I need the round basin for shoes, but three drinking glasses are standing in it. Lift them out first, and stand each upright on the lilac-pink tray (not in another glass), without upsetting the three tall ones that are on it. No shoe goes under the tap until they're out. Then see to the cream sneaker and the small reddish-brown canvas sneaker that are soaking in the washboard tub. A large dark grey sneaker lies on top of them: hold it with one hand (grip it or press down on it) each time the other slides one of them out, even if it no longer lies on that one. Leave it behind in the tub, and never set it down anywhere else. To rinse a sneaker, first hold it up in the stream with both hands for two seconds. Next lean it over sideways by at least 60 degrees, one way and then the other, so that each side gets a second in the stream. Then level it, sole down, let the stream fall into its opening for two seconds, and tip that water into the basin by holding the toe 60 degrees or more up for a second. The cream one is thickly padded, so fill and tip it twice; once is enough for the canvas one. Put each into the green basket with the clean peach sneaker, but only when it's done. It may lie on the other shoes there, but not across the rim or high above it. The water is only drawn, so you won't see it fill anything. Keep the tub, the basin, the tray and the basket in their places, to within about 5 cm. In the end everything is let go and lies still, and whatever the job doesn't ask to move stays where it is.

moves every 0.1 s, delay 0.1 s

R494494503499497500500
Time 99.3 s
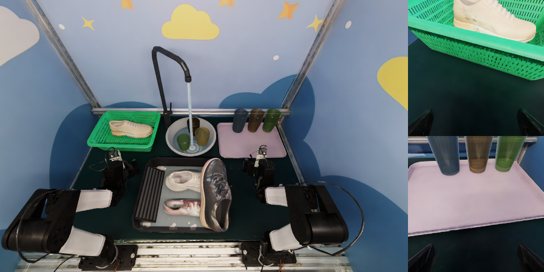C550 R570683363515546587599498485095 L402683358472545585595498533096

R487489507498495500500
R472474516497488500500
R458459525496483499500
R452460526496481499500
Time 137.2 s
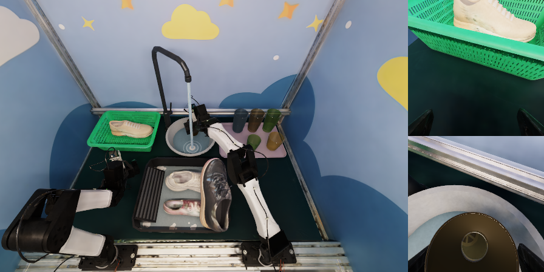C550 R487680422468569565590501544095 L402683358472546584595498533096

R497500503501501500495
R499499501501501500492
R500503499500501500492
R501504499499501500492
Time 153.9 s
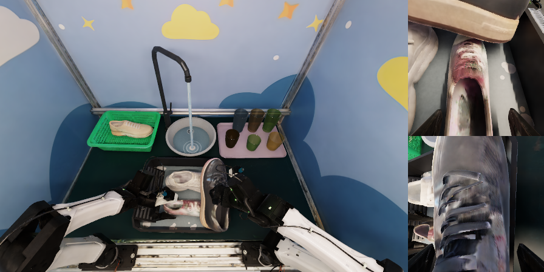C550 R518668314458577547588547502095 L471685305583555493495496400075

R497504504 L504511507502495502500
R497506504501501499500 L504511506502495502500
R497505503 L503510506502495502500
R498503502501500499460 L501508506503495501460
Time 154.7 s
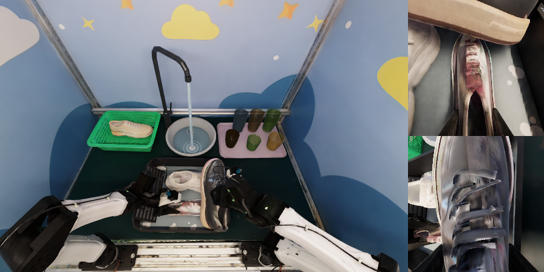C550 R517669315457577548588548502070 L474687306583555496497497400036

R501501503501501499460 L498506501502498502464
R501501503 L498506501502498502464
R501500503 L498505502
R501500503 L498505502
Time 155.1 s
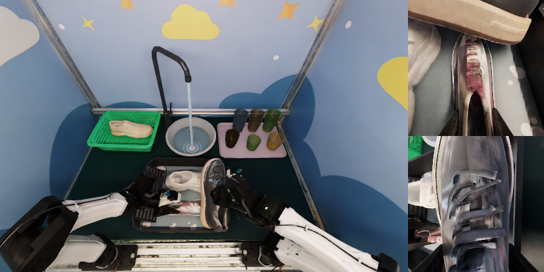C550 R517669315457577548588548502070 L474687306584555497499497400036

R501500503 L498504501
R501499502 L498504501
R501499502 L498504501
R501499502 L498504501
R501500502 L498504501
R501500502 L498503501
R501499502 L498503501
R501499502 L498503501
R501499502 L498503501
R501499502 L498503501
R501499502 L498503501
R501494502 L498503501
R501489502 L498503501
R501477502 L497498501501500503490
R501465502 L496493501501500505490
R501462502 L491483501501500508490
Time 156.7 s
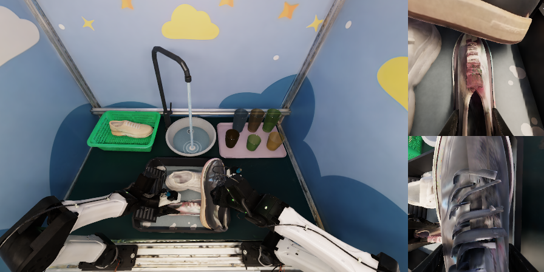C550 R518669315461579548590544501070 L474687306583556498499499400036

R497459501502499503490 L486473500500500509490
R495465501502499505490 L478466500499501509490
R493472500502498506490 L475461499499502507490
R491476499501498507490 L471457500499504503490
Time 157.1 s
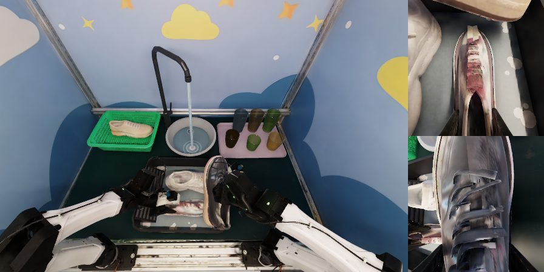C550 R519665315465580548591541500070 L467683306574568499499499400035

R491476500502498508490 L471453499500505500490
R489475501502498508490 L473448499500505496490
R489475501503498509490 L476444498500504493490
R489477501503498509490 L486450496500504491490
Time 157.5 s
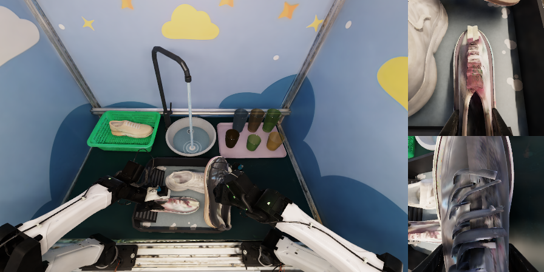C550 R519663315464580548591541500070 L456675308567574498499498400035

R491483500502498507490 L492446498500501488490
R494489500501499505490 L496441501500498485490
R495493500500500503490 L499440504500497484490
R498500500 L504436514501494481490
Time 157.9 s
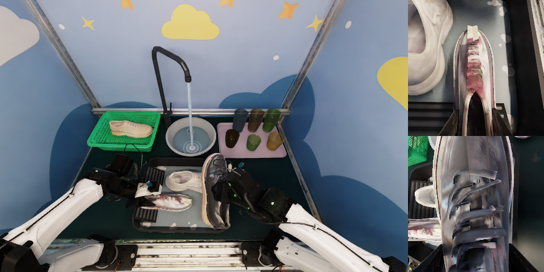C550 R517659315459577548589545502070 L449667309566575500502498400035

R499505500 L510436519501493480490
R499507501 L513441519500493480490
R499513500 L517446527500493480490
R499519500 L521451532499492481490
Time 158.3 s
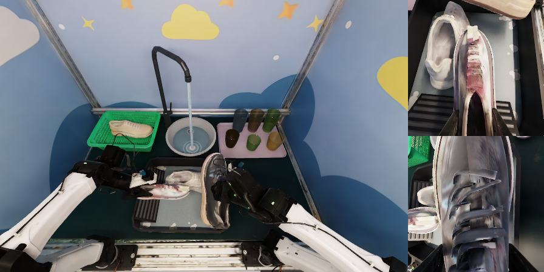C550 R517659315459577548589546502070 L449659315569572506507501400035

R500523499500500500490 L522453536499492482490
R501525499 L524454543502492482490
R500523500 L525456551505491484490
R499521501 L527458550505493484490
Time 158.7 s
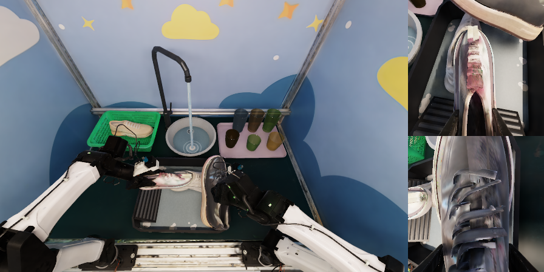C550 R517665315459578548589546501070 L452655327572569510517497402035

R498516501 L523460537504495485490
R499514501 L522460538505495486490
R499512501 L522459540505495487490
R500513500 L525458547506494487490
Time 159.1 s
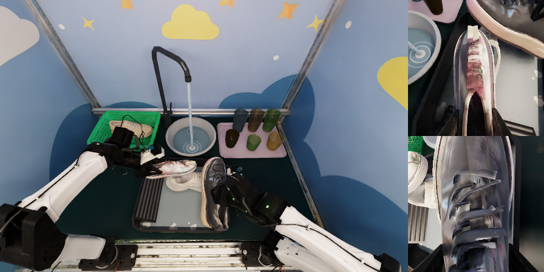C550 R517667315458577549588547502070 L457653337573567514523495403035

R500513499 L521460539507496487490
R501511499 L520460539507495487490
R501509499 L520458541506495488490
R501508499 L524456549507495488490
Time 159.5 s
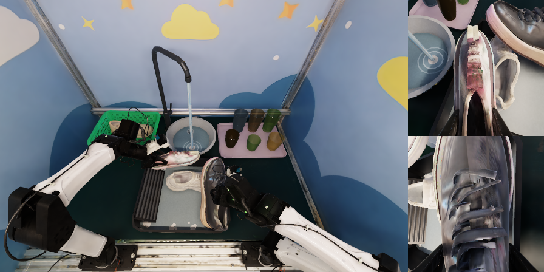C550 R517668315458577549588547502070 L460653348573566518529495404035

R501509499 L520457540508496488490
R501509499 L519457539508496488490
R501508499 L520457540507496488490
R501505499 L523455549507495488490
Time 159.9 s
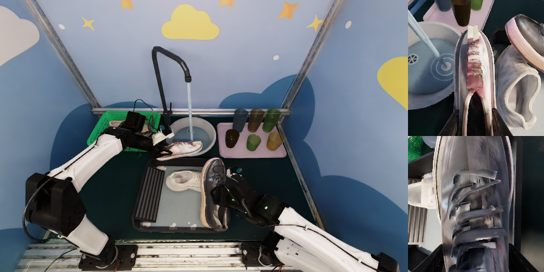C550 R516669315458576549588548502070 L464651359572566523534495406035

R501505499 L520457539508496488490
R501504499 L518457536508496488490
R501504499 L517456533507497488490
R501504499 L518454536508497488490
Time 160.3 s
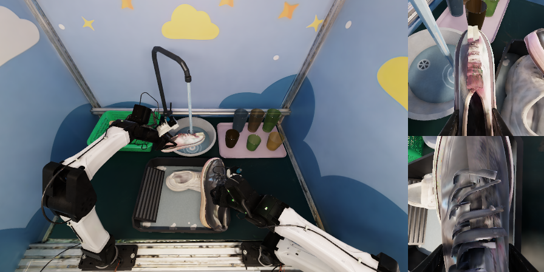C550 R516669315458576549588548502070 L468651370571565527539495408035

R501504499 L517455533508498488490
R501504499 L515457526508498489490
R501504499 L513458521508500489490
R501504499 L512458518508500489490
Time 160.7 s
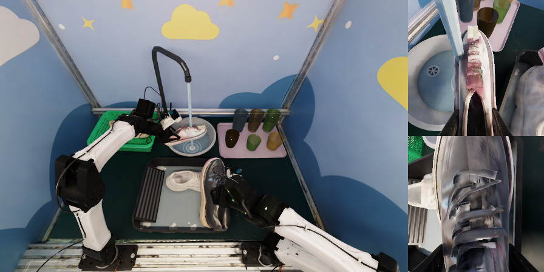C550 R516669315458576550588548502070 L470650377571564530543496410035

R501504499 L511457517508500489490
R501504499 L511457516508500489490
R501503499 L511457516508501489490
R501502499 L511457515508501490490
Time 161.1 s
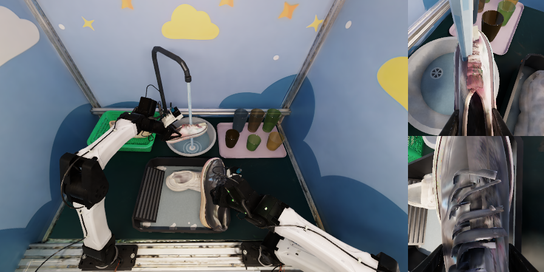C550 R516669315458576550588548502070 L471649380570564532544496410035

R501502499 L511458515508501490490
R502502499 L510459511507501490490
R502502499 L509460508507502490490
R501502499 L508460506507502490490
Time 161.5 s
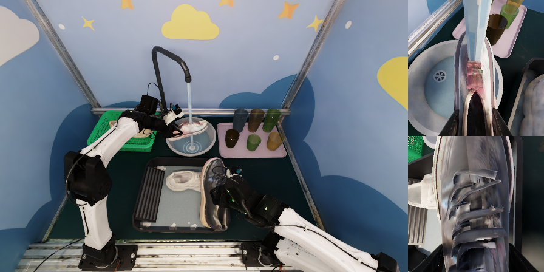C550 R516669315458576550588548502070 L472649383570563533545496411035

R501502499 L507460506507502490490
R501502499 L507459506508502490490
L507459506508502490490
L507462505507502490490
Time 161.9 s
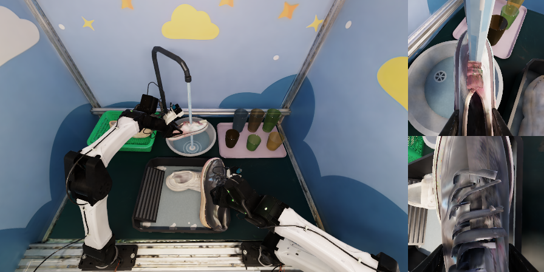C550 R516669315458576550588548502070 L472647383570563533546496411035

L506470502506503491490
L505478500504503493490
L503485498503503496490
L502489498502502498490
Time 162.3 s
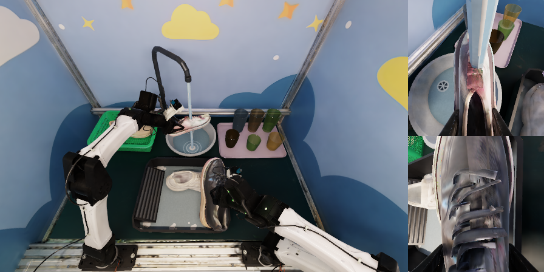C550 R516669315458576550588548502070 L475641385575557534544497410035

L500492499
L499495499
L498498499
L498498499
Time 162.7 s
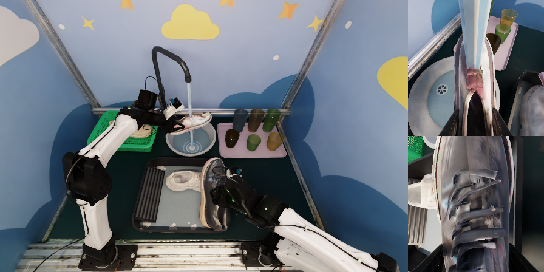C550 R516669315458576550588548502070 L475640384576555534543497410035

L498498499
L498498499
L498498499
L498498499
L498498499
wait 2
L499502500
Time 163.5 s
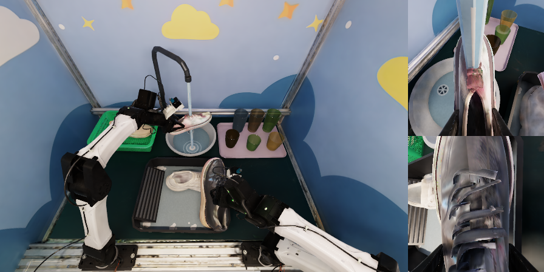C550 R516669315458576550588548502070 L475639384576555534543498410035

L499503500
L499503500
L500503500
L500503501
R501501499500499500527 L500502501
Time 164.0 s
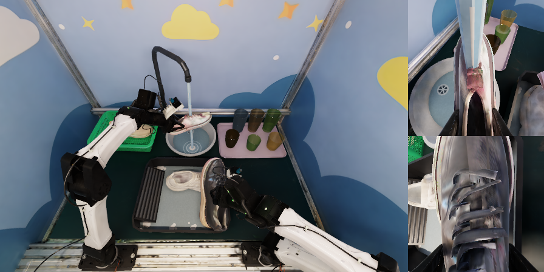C550 R516669315458576550588548502070 L475639384576555534542498409035

R501500499500499500527 L500502501
R501501499500499500523 L500502501
L500502501
R500498500 L500502501
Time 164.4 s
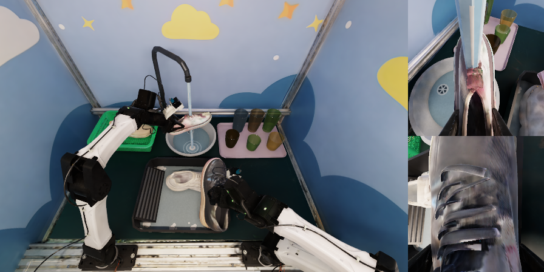C550 R517671315458577549588547502095 L475639384576555534542497409035

R500498501 L500502501
R504491497 L500502501
R508483492
R513467490501500503500
